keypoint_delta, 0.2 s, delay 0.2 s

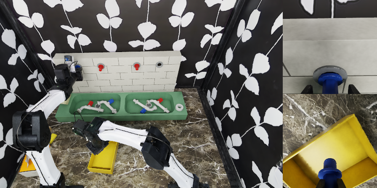R -207 772 328, -13 98 13, 65 -1 76, 18. L -385 596 733, -4 23 97, 100 1 4, 44. Camera 889, 0 74 67, 100 0 0

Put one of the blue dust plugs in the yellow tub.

R504534496517500507494501481 L500500500495500500504500500
